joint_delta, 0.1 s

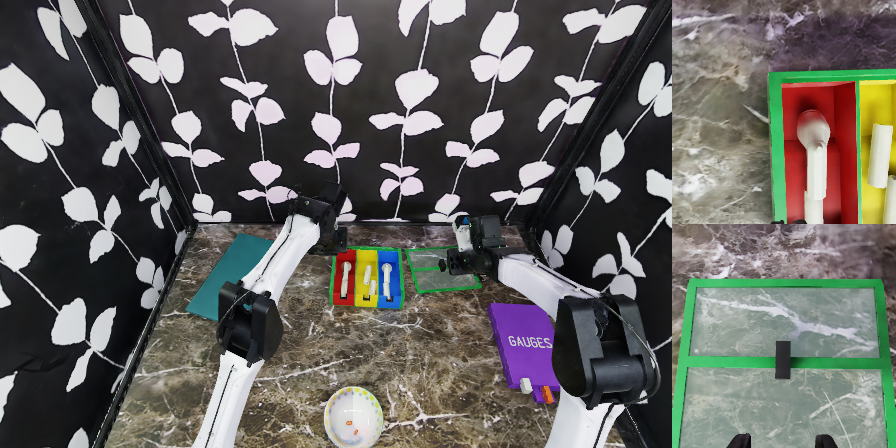R joints 7 113 82 -21 0 -1, 510 -250 106, 62 7 -78, 11 -99 0, 30. L joints -24 141 144 -69 -2 -18, 519 86 138, 36 -13 -92, -9 -99 10, 5. Camera -60 57 836, 70 2 -72, 2 -100 -1

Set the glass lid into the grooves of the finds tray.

R501543523527501500501 L500500500500500500499
